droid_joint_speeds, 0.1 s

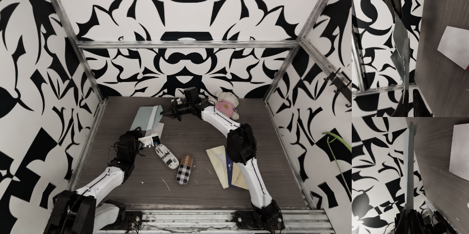R joints 31 141 126 -21 -54 77, 465 125 187, 0 94 -34, -29 -33 -90, 0. L joints -14 67 25 28 -9 82, 367 238 181, 96 -9 -28, -28 -7 -96, 5. Camera -123 66 904, 62 -1 -78, 0 -100 1

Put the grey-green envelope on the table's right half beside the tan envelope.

[0.00, 0.00, 0.00, 0.03, 0.03, -0.02, 1.00, 0.01, 0.01, 0.00, -0.01, -0.09, 0.01, 1.00]
